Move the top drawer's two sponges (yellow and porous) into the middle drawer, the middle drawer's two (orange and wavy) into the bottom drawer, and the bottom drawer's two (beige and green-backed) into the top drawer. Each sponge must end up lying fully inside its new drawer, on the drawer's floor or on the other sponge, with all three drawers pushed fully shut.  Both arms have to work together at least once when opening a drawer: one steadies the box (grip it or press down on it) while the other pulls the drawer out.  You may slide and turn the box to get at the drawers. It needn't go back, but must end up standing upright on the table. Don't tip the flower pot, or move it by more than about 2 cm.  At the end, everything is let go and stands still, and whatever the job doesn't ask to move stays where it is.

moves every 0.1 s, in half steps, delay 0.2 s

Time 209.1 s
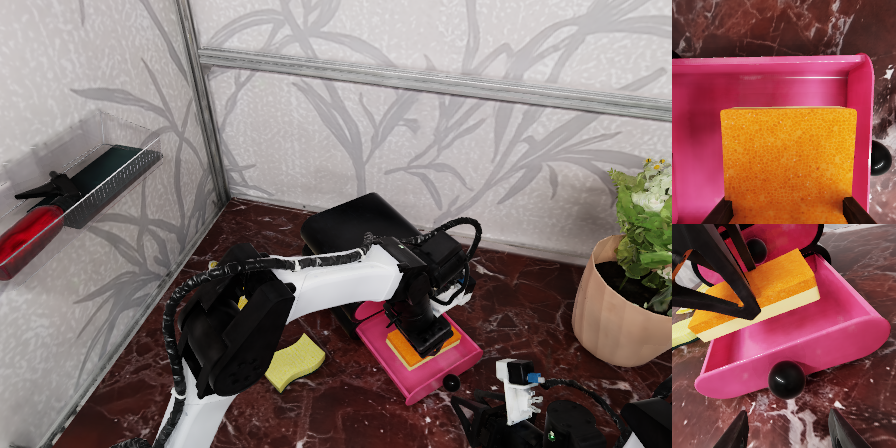C542 R555681341449533580585535540051 L540673366529594518550501414056

L507546508
L507540508
L509528510
L509524510
L507524508
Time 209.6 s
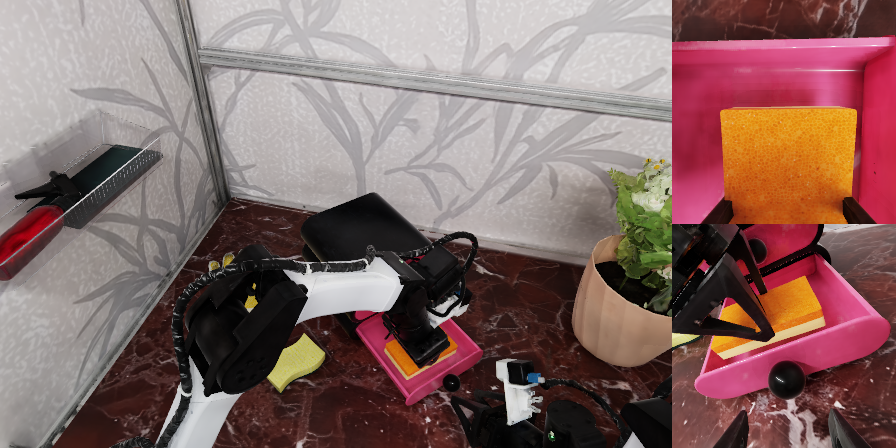C542 R555681341449533580585535540051 L539681365528594517550501414056

L504526507
L504528507
L504526507
L504520507
L502514506
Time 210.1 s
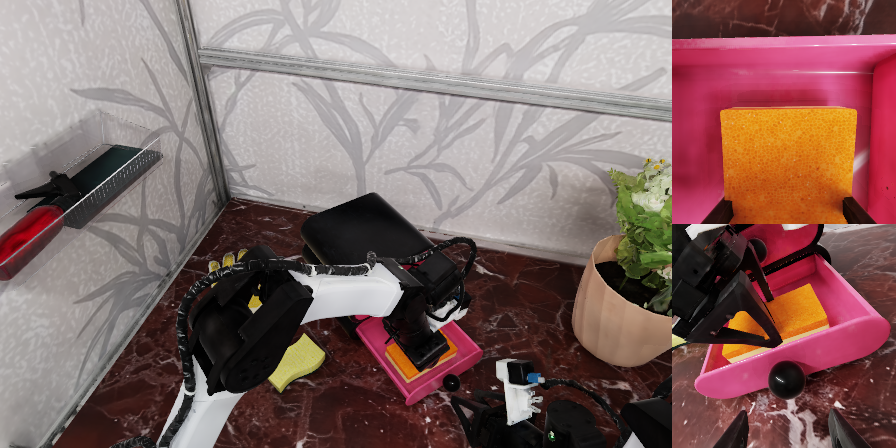C542 R555681341449533580585535540051 L540684366529594518550501414056

L502510506
L502510506
L501510504
L501510504
L501510504
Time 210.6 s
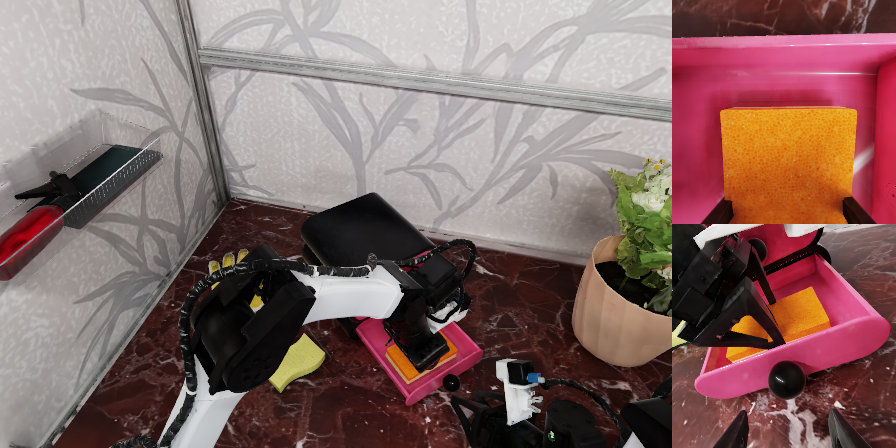C542 R555681341449533580585535540051 L540684366530594518550501414056

L501508502
L501504502
hold
hold
hold
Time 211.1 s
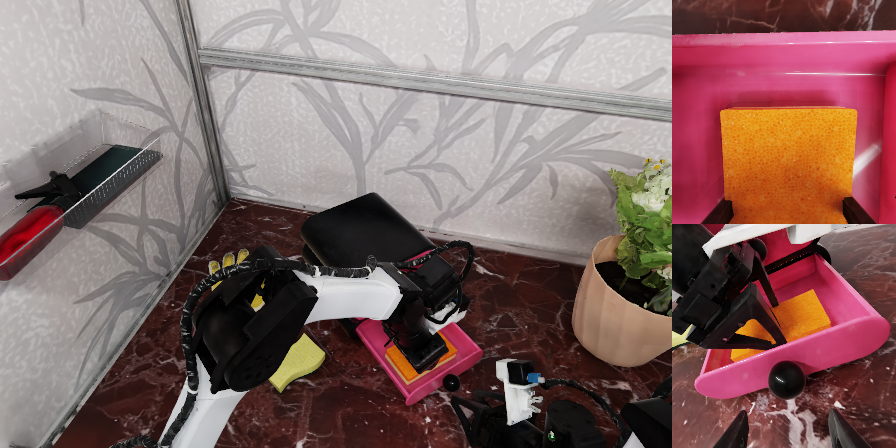C542 R555681341449533580585535540051 L540686366530594518550501414056

L500498500500500500522
L500498500500500500522
L500498500500500500514
hold
hold
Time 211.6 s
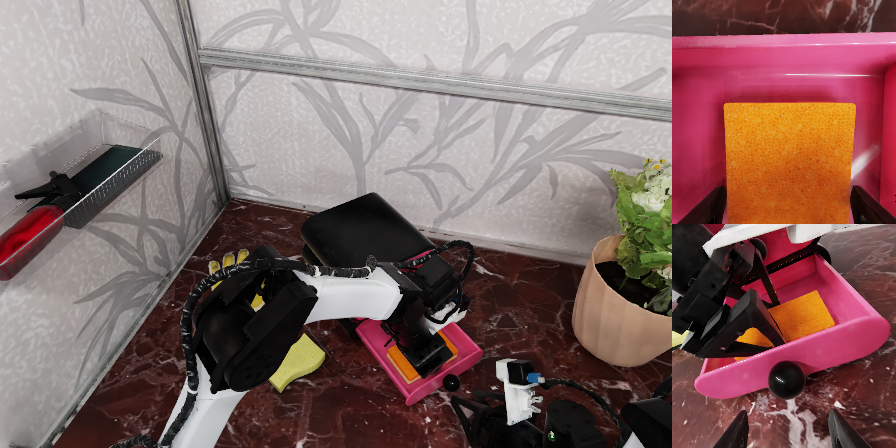C542 R555681341449533580585535540051 L540686367530594518550501414078

hold
L497468497
L493438496
L471410486
L455382480
L435392471505500494500
L418424463
L412466457
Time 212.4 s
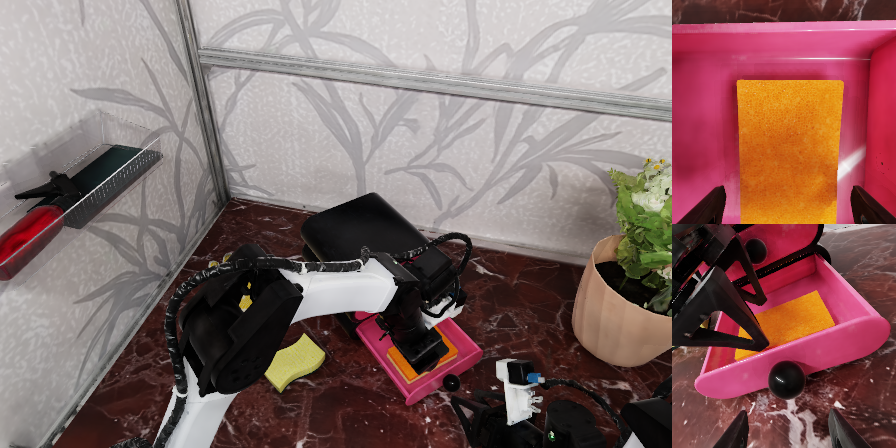C542 R555681341449533580585535539051 L535675365530594518551501414078

L414488456
L420486461
L427476465505502494500
L430468475506502492500
L429468479508502491500
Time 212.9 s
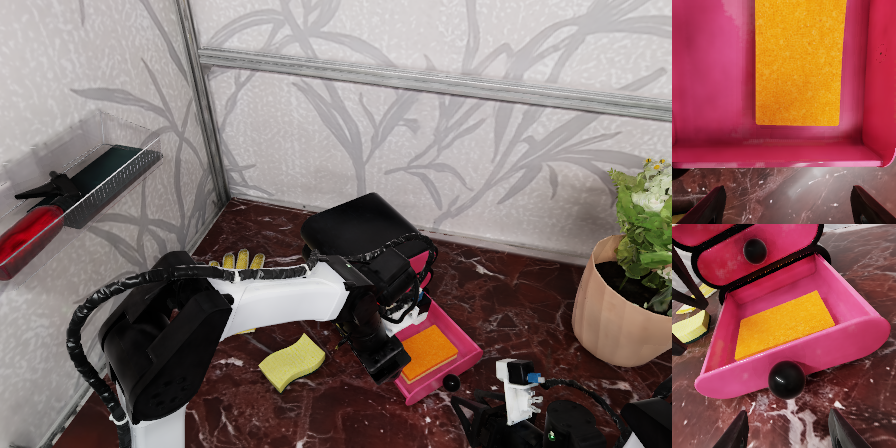C542 R555681341450533580585535539051 L516674355526595516551500414078

L430474481506502492500
L425480493505504494500
L425482507505506494500
L425484514503506495500
L427488519503508497508
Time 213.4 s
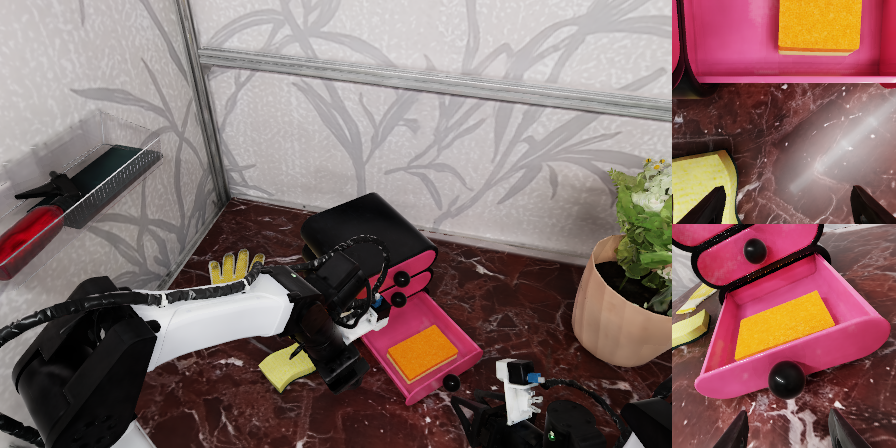C542 R555681341450533580585535539051 L500672354529594518552500415078

L433490520501512498508
L443490519501512498500
L454492513501512498500
L466492506501512498500
L473492502499512498500
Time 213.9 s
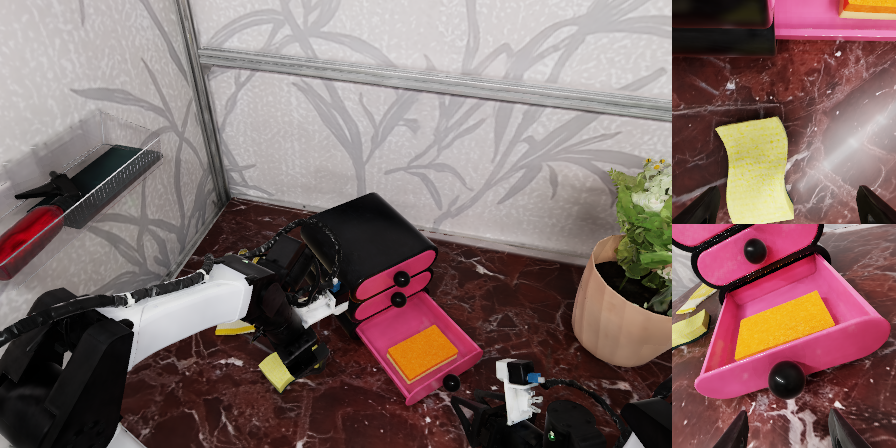C542 R555681341450533580585535539051 L486672361529594519553500415085

L479492498499510498500
L482492497499508498500
L485492498499506498500
L487492500499506498500
L487492500
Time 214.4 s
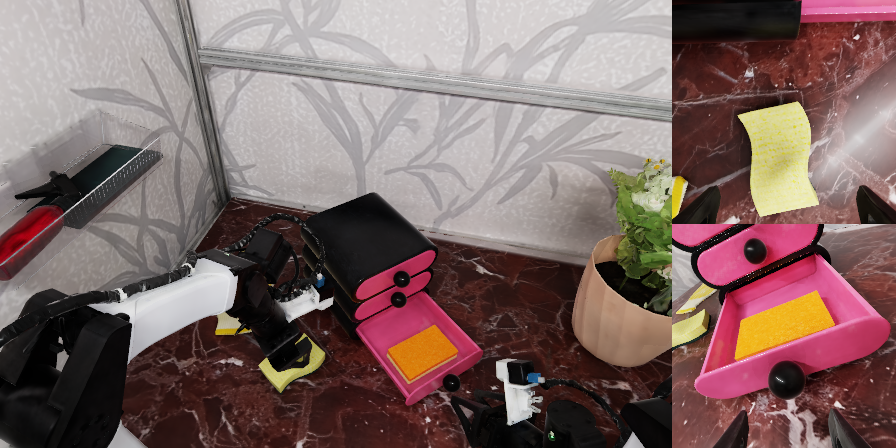C542 R555681341450533580585535539051 L481672363530594518550501413085

L487492500
L493492498
L499492496
L503492495
L505492494
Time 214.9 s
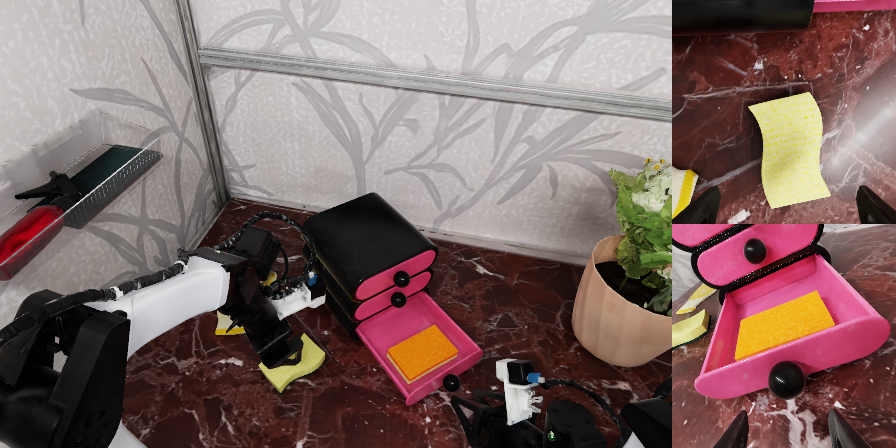C542 R555681341450533580585535539051 L478672364530594518549501413085

L503492497
L502490499
L502490501
L501492504
L501494504
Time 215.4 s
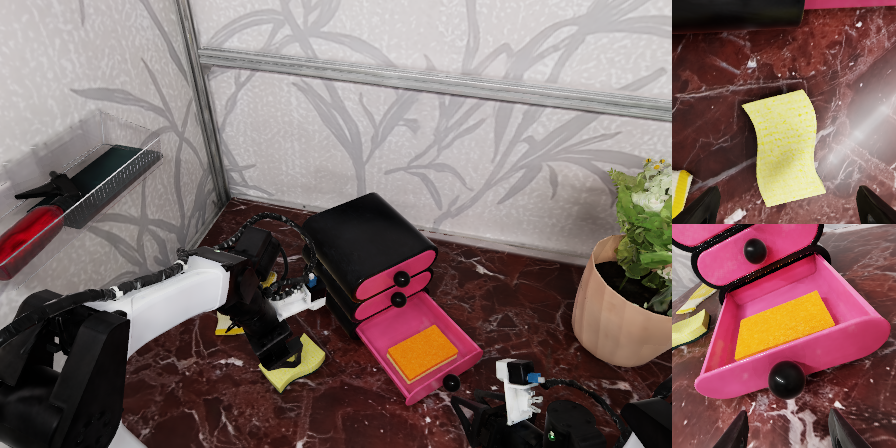C542 R555681341450533580585535539051 L478671363531594516548499412085

L501496502
L501496502
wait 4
L506524505
L510550507500496500500
L510552507
L509568502496494501493
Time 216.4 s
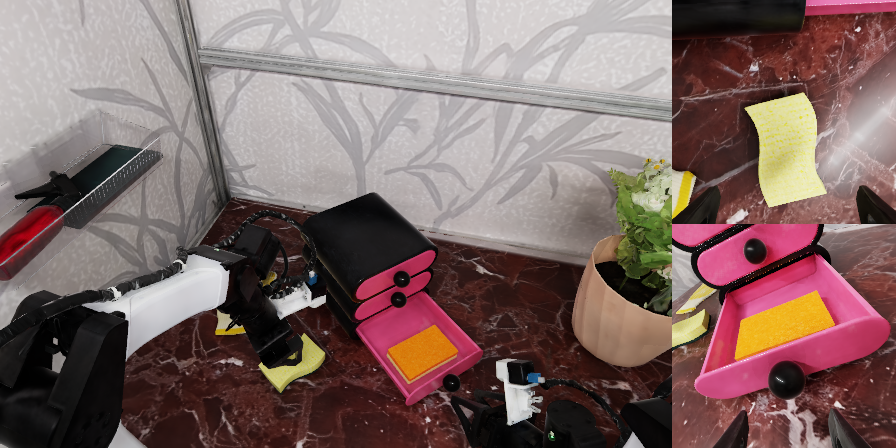C542 R555681341450533580585535539051 L479671364532593519548501412085

L507568502496494501493
L508566500499496502495
L506562498
L504554499
L502548499
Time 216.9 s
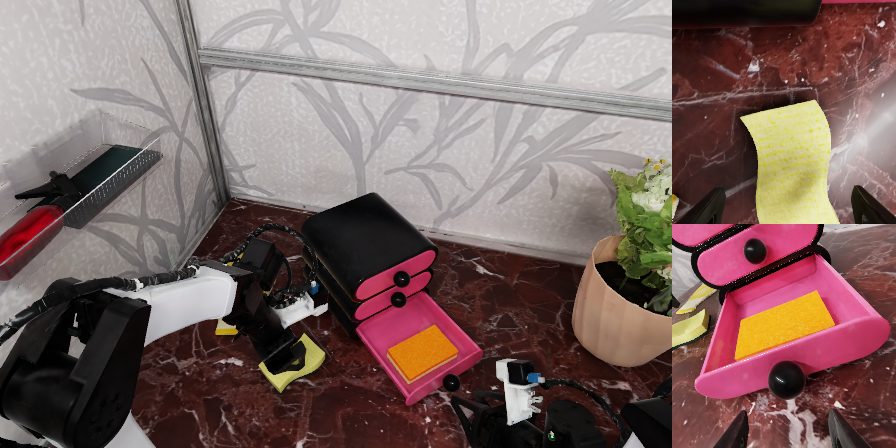C542 R555681341450533580585535539051 L480680365532593518549500413078

L499546498
L498544494
L498544492497498505500
L497544490495498506500
L495542491495498506500
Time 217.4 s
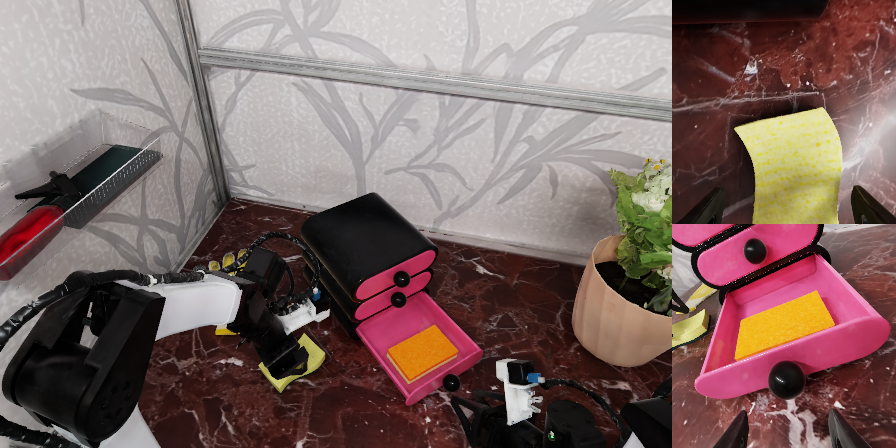C542 R555681341450533580585535539051 L480685366533592520550501413078

L495536489495498506500
L495532489495498506500
L495528489495498506500
L494528487495498506500
L494528487493498506500
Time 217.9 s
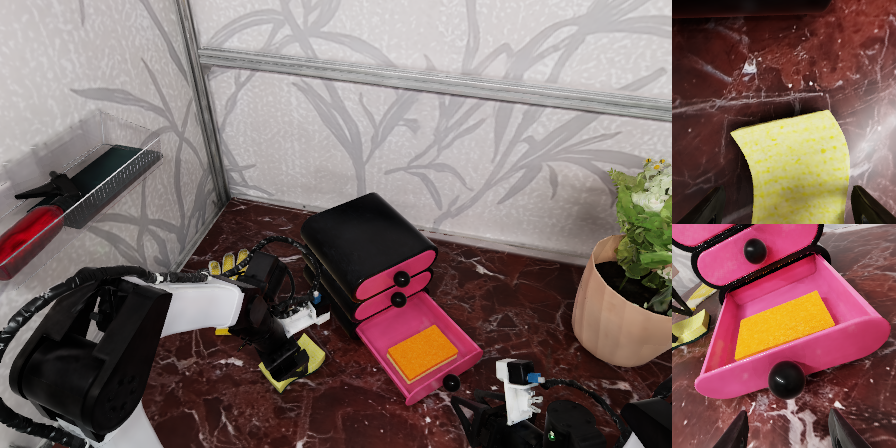C542 R555681341450533580585535539051 L481686366533592520550501413078

L494528485493498506500
L494524487495498506500
L496514493
L498506499
L501500504
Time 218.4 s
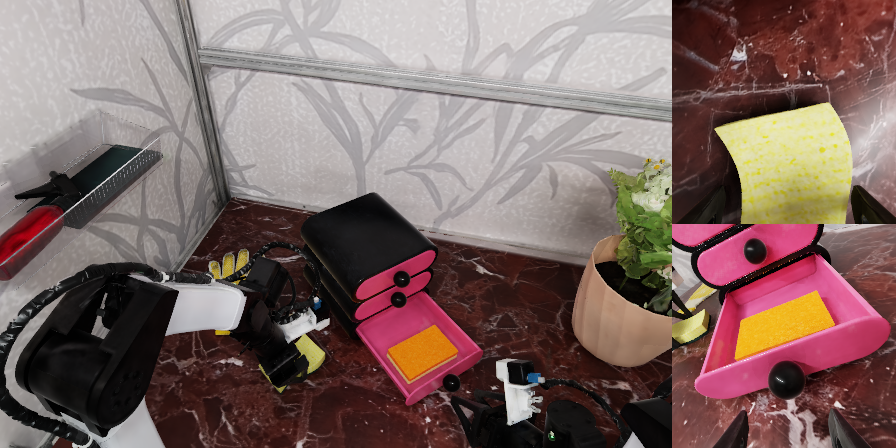C542 R555681341450533580585535539051 L480690364531593518550500414078

hold
hold
L500500500498500501464
L500500500498500501464
L500500500500500500481
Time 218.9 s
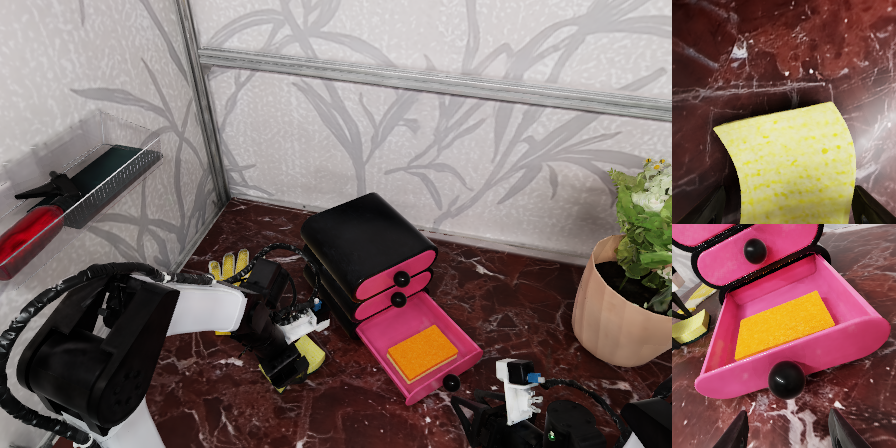C542 R555681341450533580585535539051 L480690365531593518551500414062

L500498500500500500495
L500496500500500500495
L500496500500500500495
L500496500499500498505
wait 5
L502496501
L504496501
L504496501
L502496501
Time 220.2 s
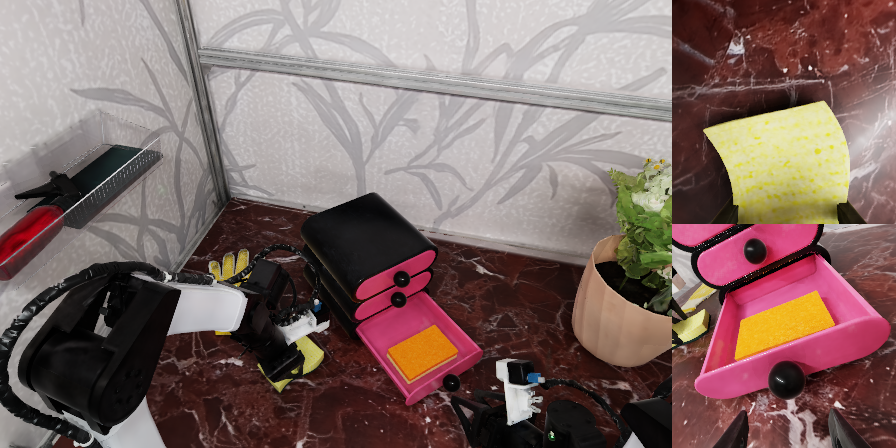C542 R555681341450533580585535539051 L480690364531594517551499414048

L503496503
L503496503
L503498503
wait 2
L501476502
L501452502
L516426483502506501500
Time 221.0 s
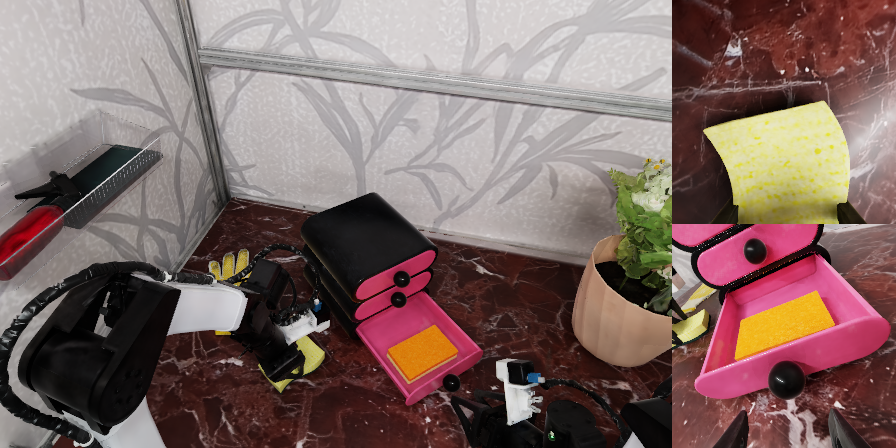C542 R555681341450533580585535539051 L480690364531594517550499414048

L528414461501512502500
L546420428497520503500
L552430408493524504500
L557452425492518507500
L563468452492510509500
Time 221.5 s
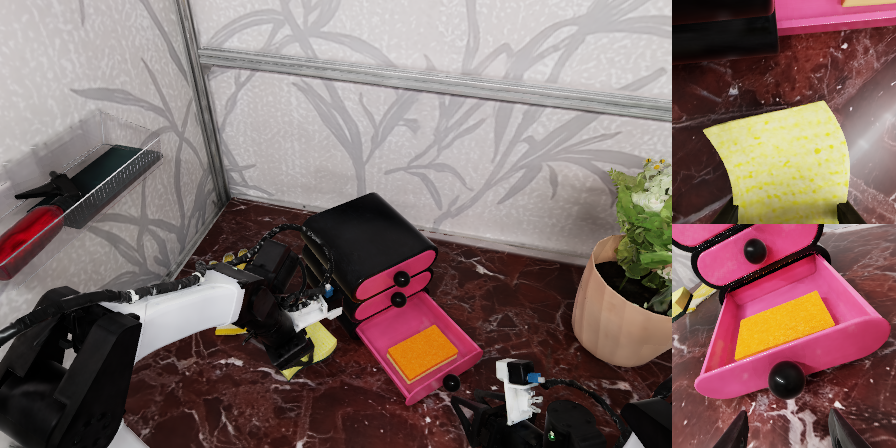C542 R555681341450533580585535539051 L489672358536592518540502409048

L560482478494504508500
L561498503495498510500
L561512517495494510500
L567516530496492509500
L570516534498492509500
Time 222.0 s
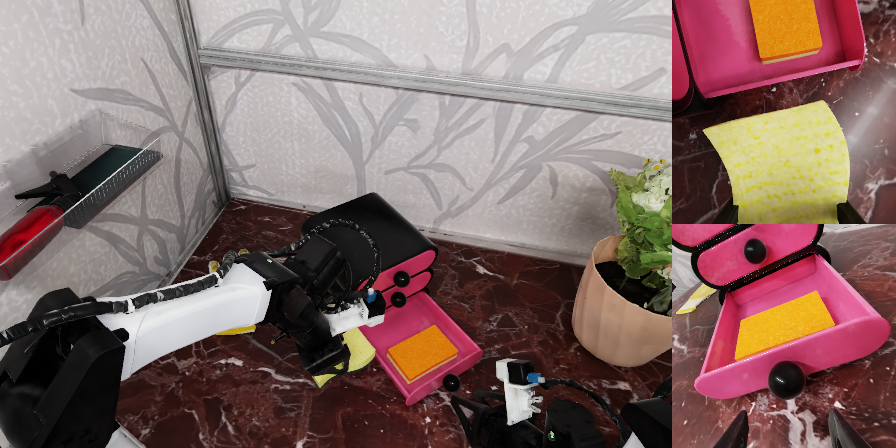C542 R555681341450533580585535539051 L504665353537592512532499405048

L573514535500492506500
L573514535502494506500
L573516535502494508500
L575516534500494508500
L575518534500494508500
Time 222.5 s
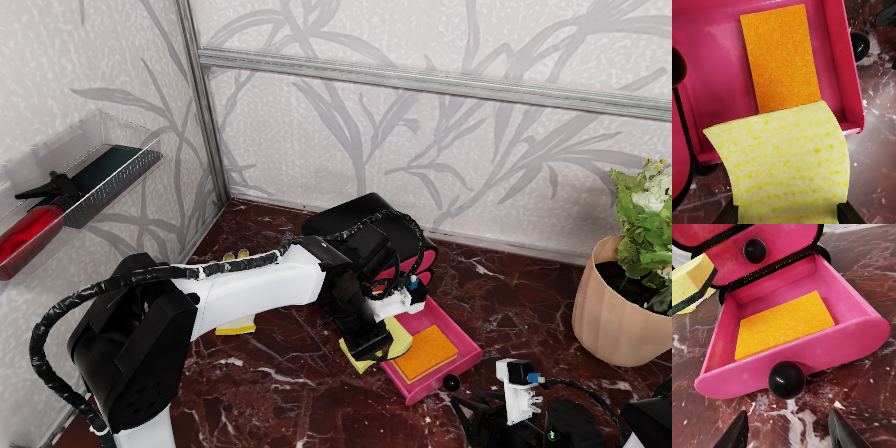C542 R555681341450533580585535539051 L521666359537592511532499405048

L572522533500494508500
L570526532500494508500
L558528527499494511500
L537546518499494511500
L515560510499494511500
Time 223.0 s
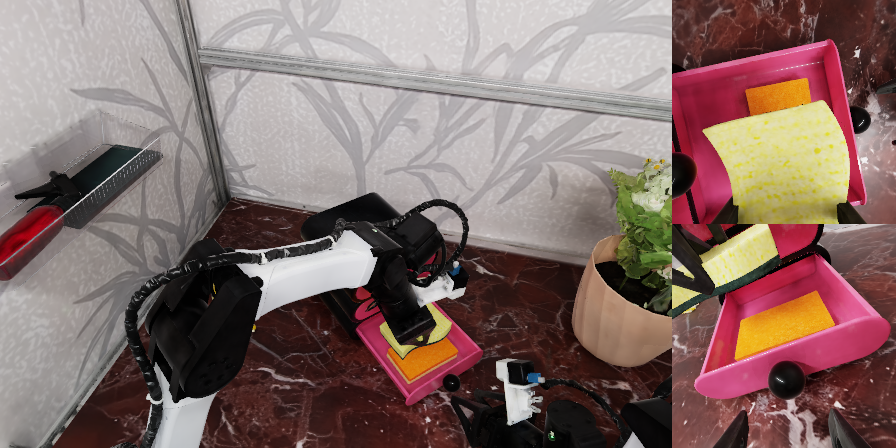C542 R555681341450533580585535539051 L538665366538592512533499406048

L502568506499494511500
L500568506500496508500
L497566505502496508500
L497564503502498508500
L497554505502498508500
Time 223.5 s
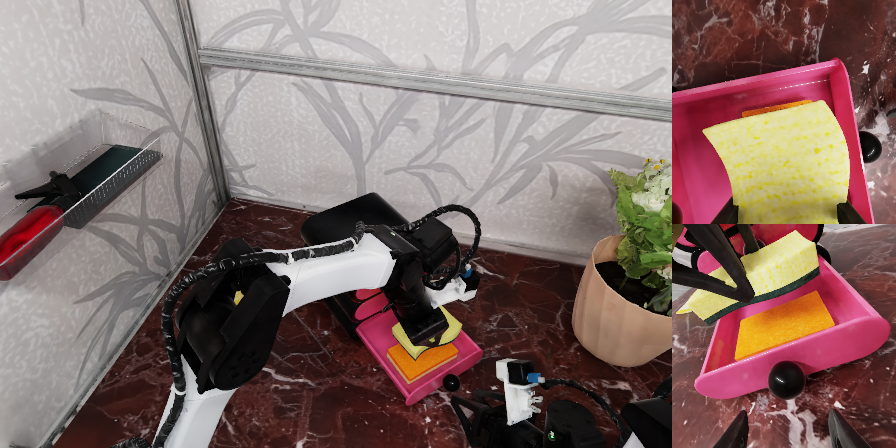C542 R555681341450533580585535539051 L541671367536593511534498406048

L499552504502498508500
L497552503502498508500
L494556502502498508500
L494558500502498508500
L494554502502498508500
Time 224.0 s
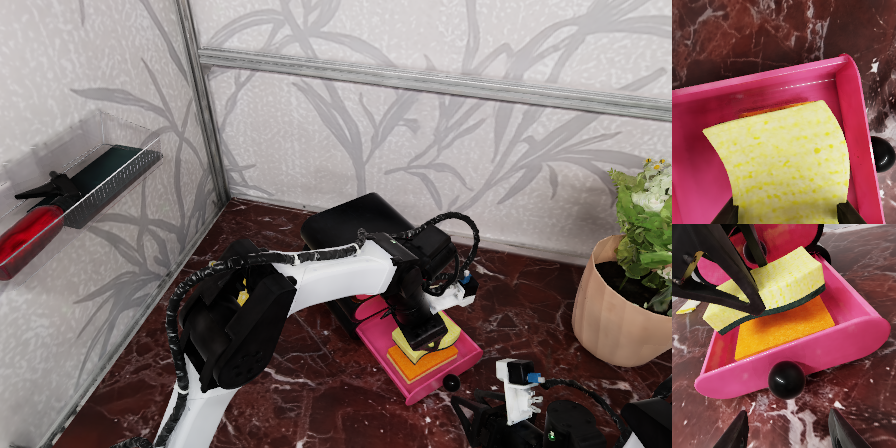C542 R555681341450533580585535539051 L541674367536592512534498406048

L494546502502498508500
L495540504502498508500
L494538502502498508500
L494538502500498508500
L492538500500498508500
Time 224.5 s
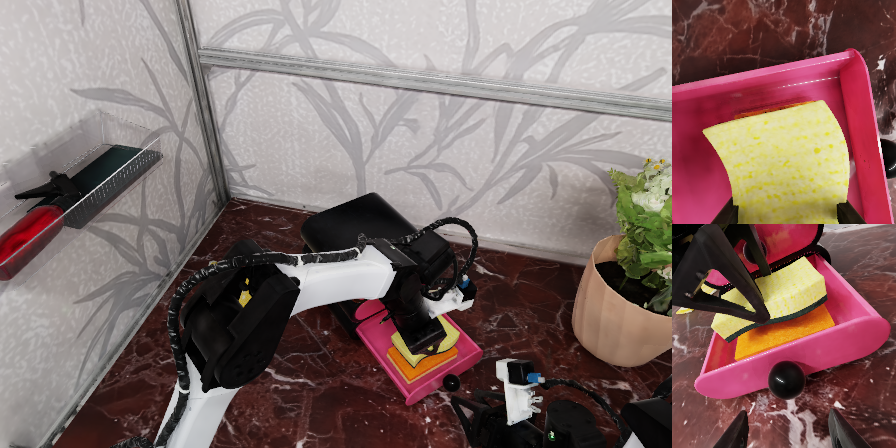C542 R555681341450533580585535539051 L541676367536592512534499406048

L493534498500498508500
L493522498
L500506500
L501498504
L501496504
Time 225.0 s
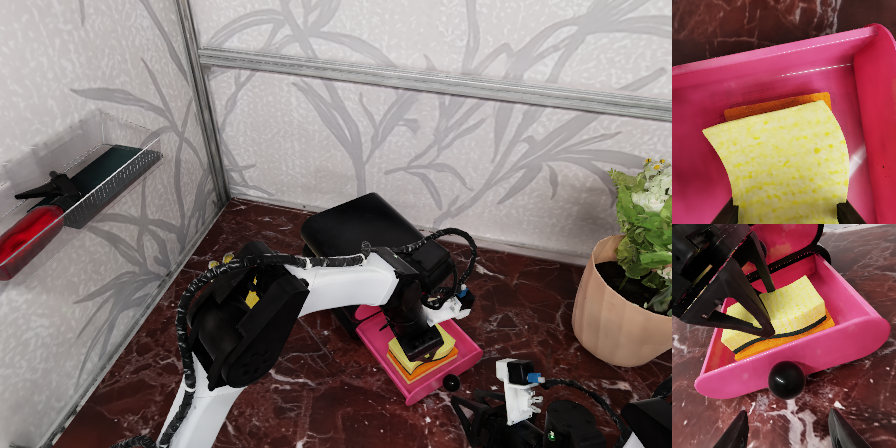C542 R555681341450533580585535539051 L540681367532594512534500406048

hold
hold
hold
L500498500500500500522
L500498500500500500522
L500498500500500500515
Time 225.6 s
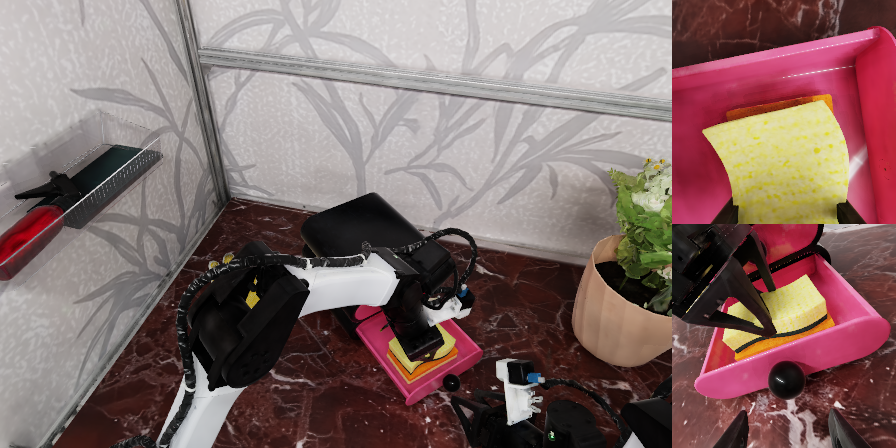C542 R555681341450533580585535539051 L540681367533594513535501406055

hold
hold
hold
R489508518 L495468497
R477516536 L488440493
R476518538 L488434493
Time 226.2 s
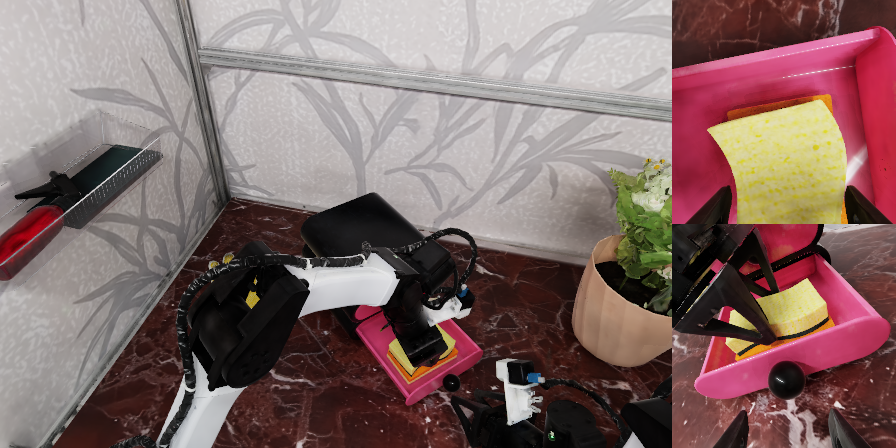C542 R555681342450533580585535540051 L540681367532594513535501406070

R474518531 L465432481
R476514524 L443436469
R474514524 L425444457
R473518529 L419458453
R471520529494500500500 L419470457
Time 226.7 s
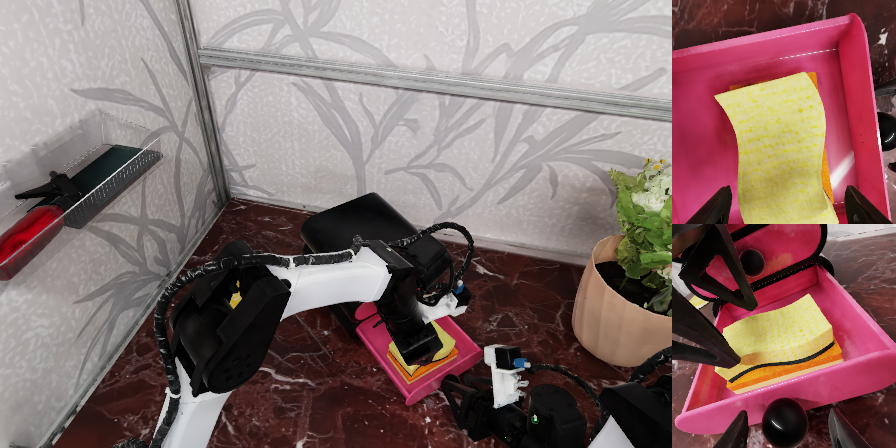C542 R551681350450530581585534540051 L533674362531594512535500406070

R468522534492500500500 L417480460
R475522522491500498500 L445482475503502495500
R471522529491498498500 L449478475504502493500
R465522535491498498500 L446478472504504493500
R458522550491498498500 L426482459502504493500
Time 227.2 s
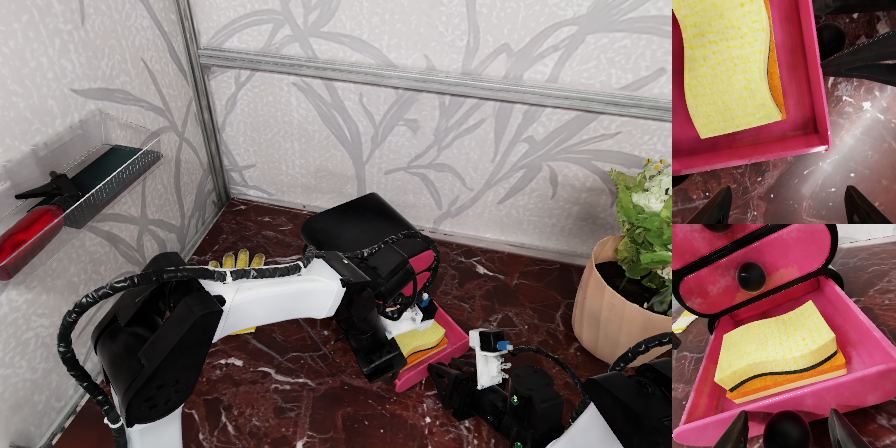C542 R547680357450530581585534540051 L519672354530595512536500407070

R466522533493500498500 L445478470502504493500
R468524532491500498500 L449472469502504493500
R465528535491500498500 L446468466500506494500
R458528550491500498500 L428466452499506496500
R468530532491500496500 L443470462
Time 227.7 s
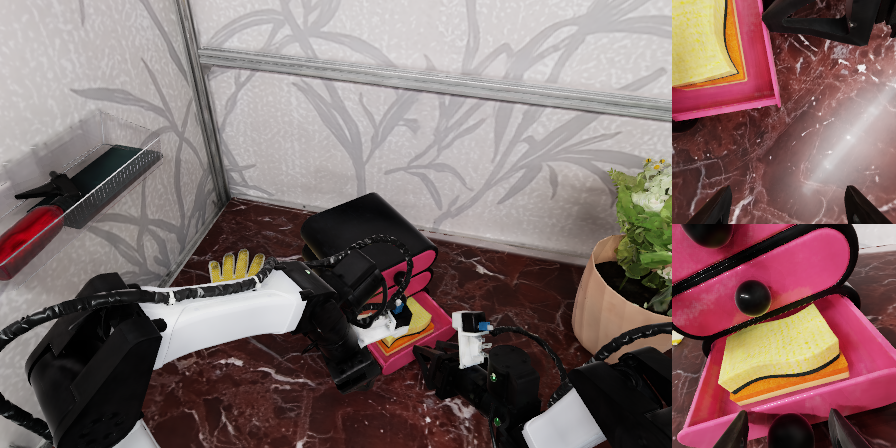C542 R541680367450529581585534540051 L508669349532594514536501407070

R466530533489500497500 L449468461
R466530533489500497500 L451472462496506501500
R462530540491498496500 L446474459494504502500
R471530527491498496500 L457478467494504502500
R475532520491498496500 L471490473494504502500
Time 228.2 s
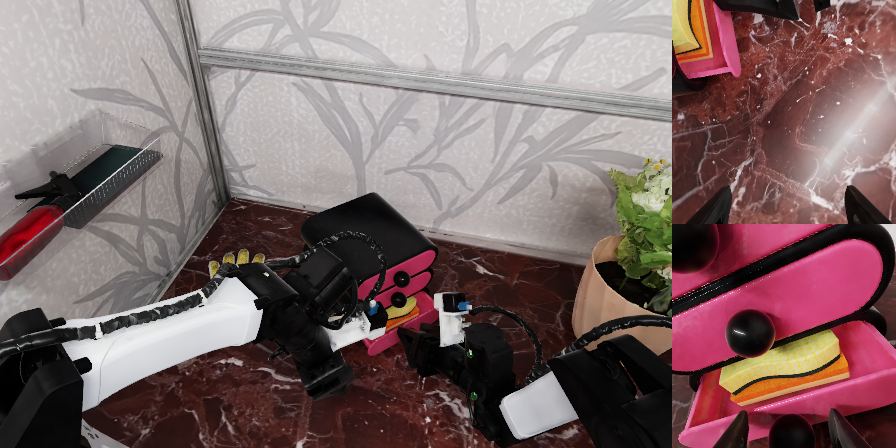C542 R535679377450529582585534540051 L498661344534593515536502407070

R475532516491500496500 L481502478494506502500
R475532516491500498500 L487502485496504501500
R480532510491500498500 L490502486
R481532508491498498500 L490502488
R481532506491498496500 L492500488
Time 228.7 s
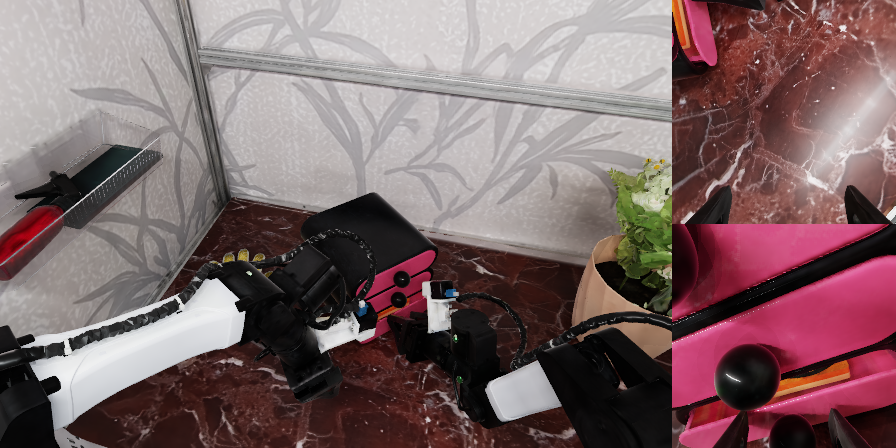C542 R532679382450529582585534540051 L496660342533593514536502407070

R481532508491498496500 L493500490
R479532508491498496500 L496498495
R479530506493498498500
R482532503493498498500
R485532498493498498500
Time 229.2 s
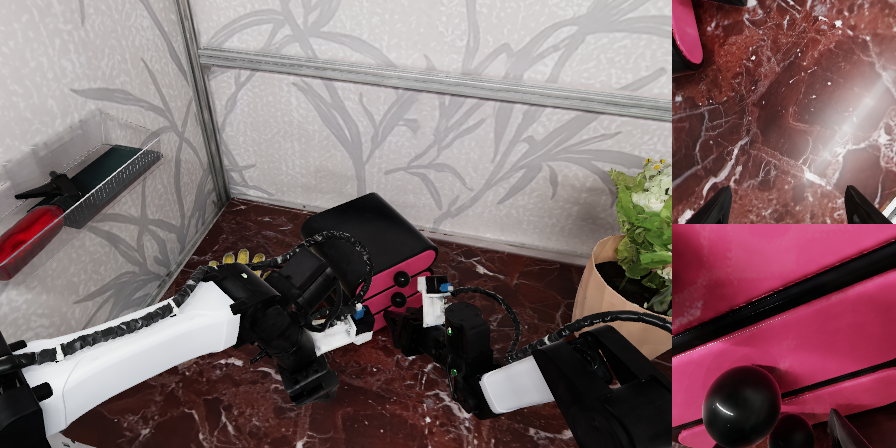C542 R530679385450530581585534540051 L495660341533593513535501406070

R487532498493498498500
R486532496493498498500
R486532496493498498500
R488532495493500496500
R491530492491500496500
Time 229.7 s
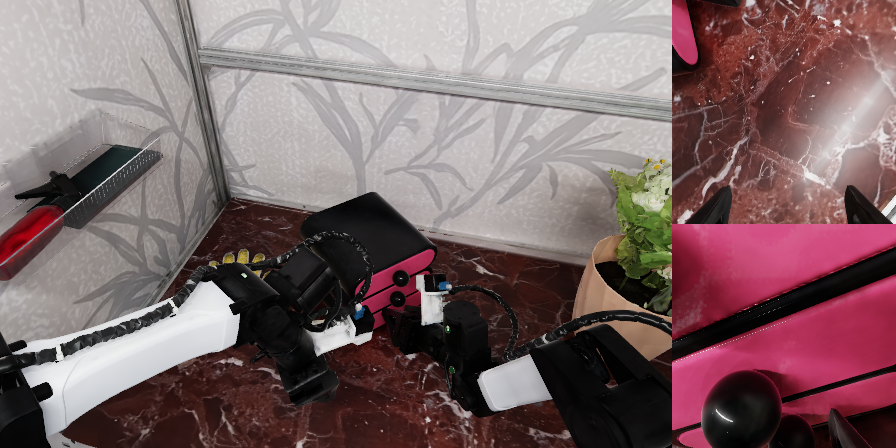C542 R529679385450529581585535540051 L495660341533593513535501406070

R497526490493500496500
R500512494
R505488503
R507482504
R507484504
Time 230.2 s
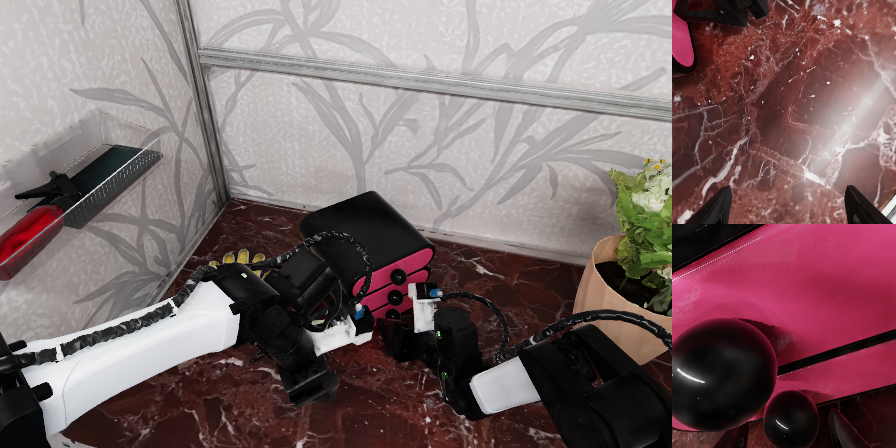C542 R528685384450535579585535539051 L495660341533593513535501406070

R505484503
R502484501
R501484502
R501484502
R500486500
R501486502
R499486502
R499486502
R499488502
R499490502
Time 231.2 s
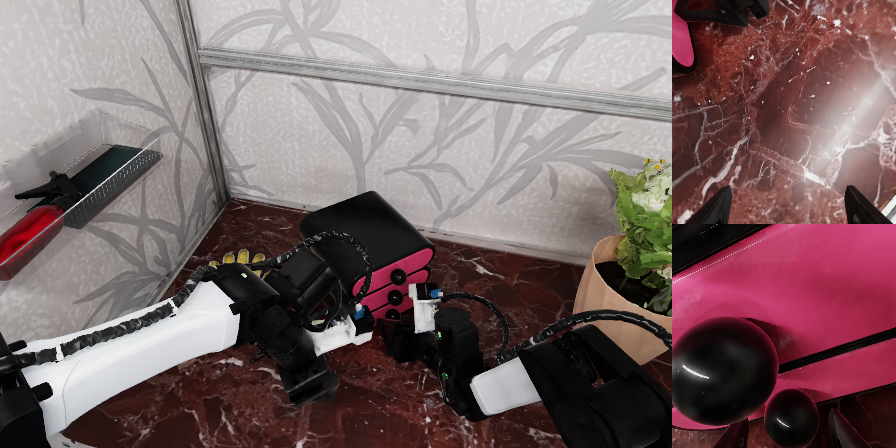C542 R528685384450534580585535539051 L495660341533593513535501406070

R498496501
hold
R511498482
R523496464
R533492449
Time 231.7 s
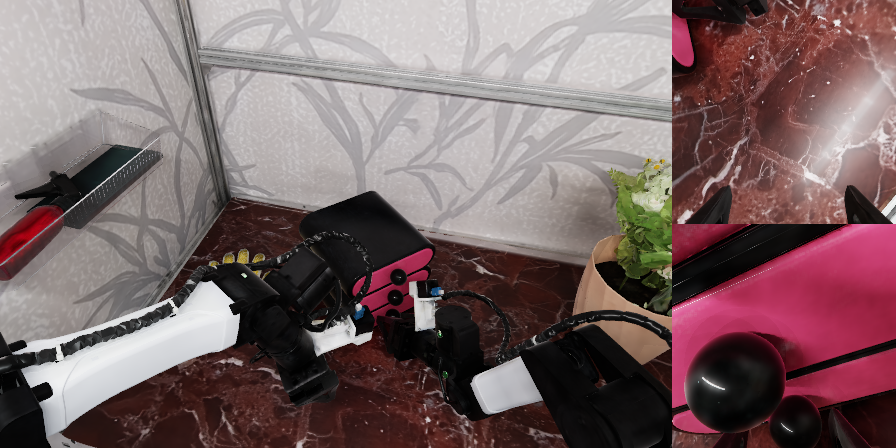C542 R528684383450533580585535539051 L495660341533593513535501406070

R537484449
R538464453
R536448452
R531438456
R527438459
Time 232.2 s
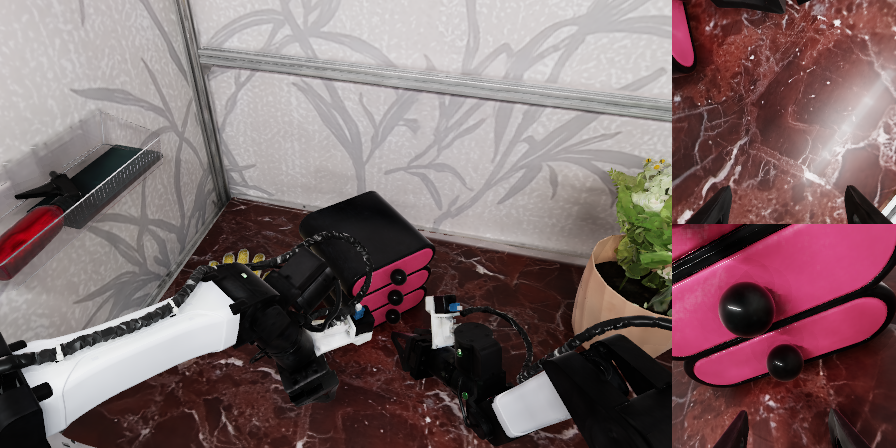C542 R535680372451534580586534537051 L495660341533593513535501406070

R517470474
R510504483491496498500
R503530489489496497500
R503538489486496496500
R502534493489498497500
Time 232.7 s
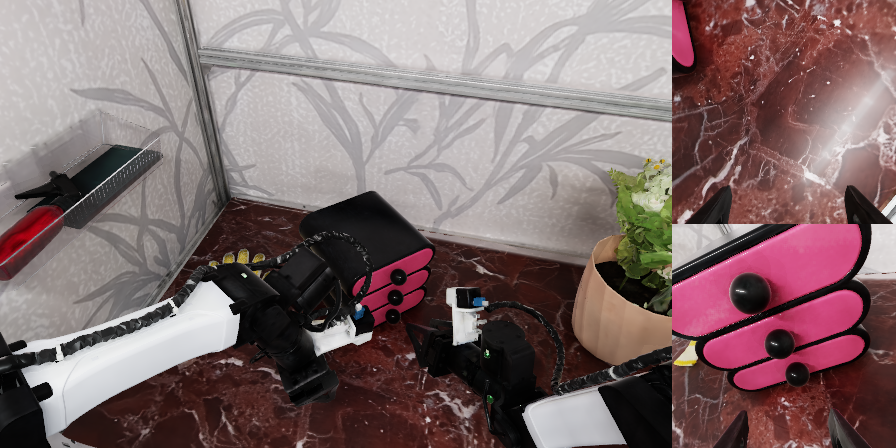C542 R538668368450528582585534540051 L495660341533593513535501406070

R502532493489498497500
R503528495491498496500
R503524495493498498500
R501518498
R499514498
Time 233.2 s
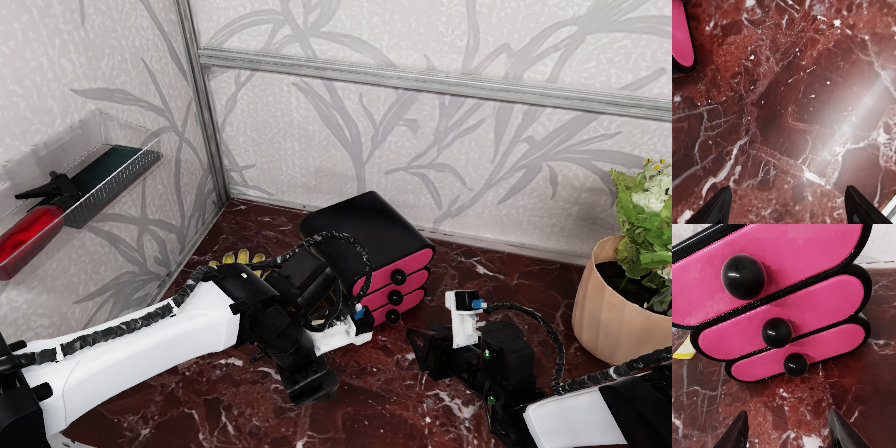C542 R539670367450531581585534540051 L495660341533593513535501406070

R499512498
R500506500
hold
hold
hold
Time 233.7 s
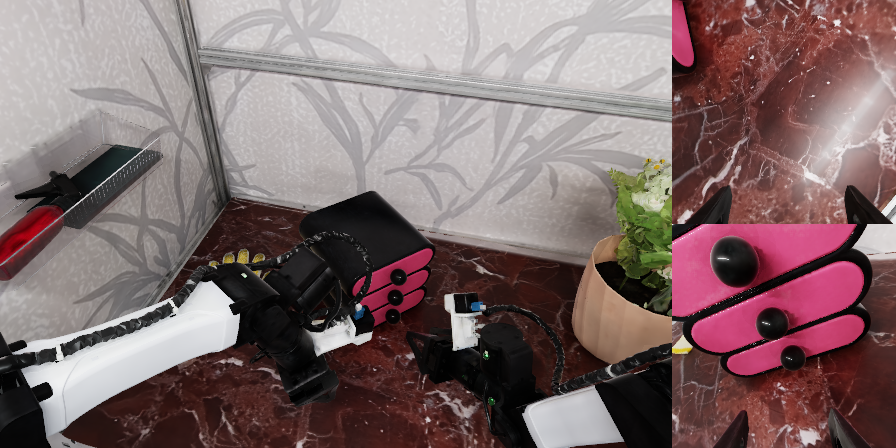C542 R539672367450533580585535539051 L495660341533593513535501406070

hold
hold
hold
hold
hold
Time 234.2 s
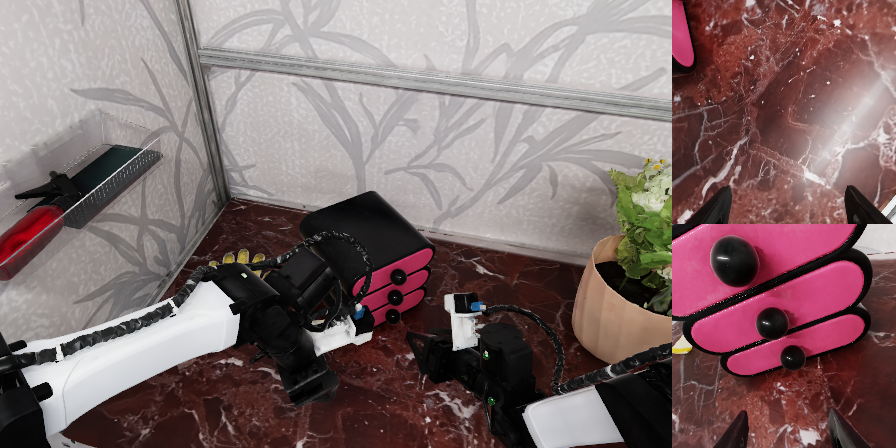C542 R539672367450533580585535539051 L495660341533593513535501406070

hold
hold
hold
hold
hold
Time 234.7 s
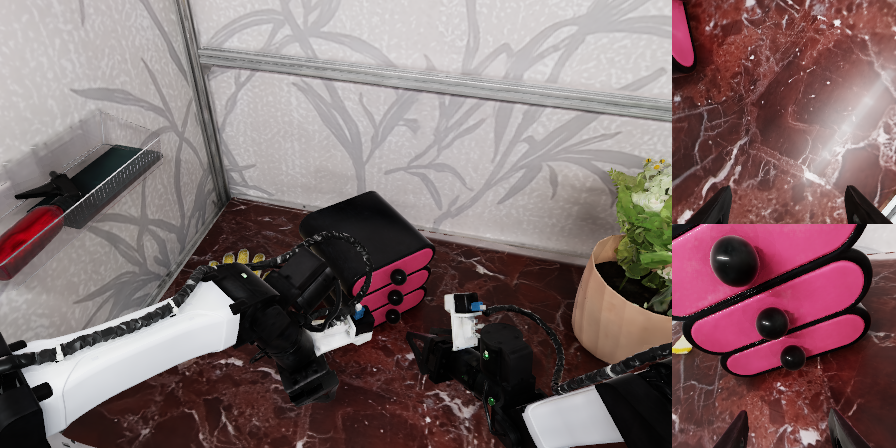C542 R539672367450533580585535539051 L495660341533593513535501406070

done
